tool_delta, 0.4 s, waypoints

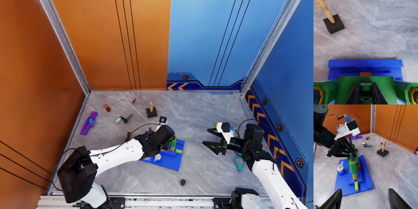R 232 669 381, -85 24 46, 48 1 88, 68. L 20 741 425, 20 71 67, 96 0 -28, 22. Camera 872, -1 75 66, 100 1 0

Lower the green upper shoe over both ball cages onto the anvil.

R500500500500500500499 L488499510500500500478
